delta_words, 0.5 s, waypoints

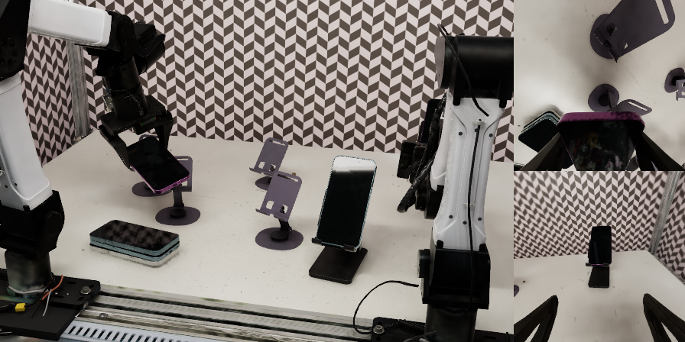R 328 424 1113, 23 9 97, 97 7 -24, 98. L -202 430 1144, 15 95 26, 82 -27 50, 71. Camera 562, 0 38 93, 100 0 0

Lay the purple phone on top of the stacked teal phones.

R right 0 L left 30 down 56 near 109 tipnear 20 ccw 27 tipleft 1 close 17
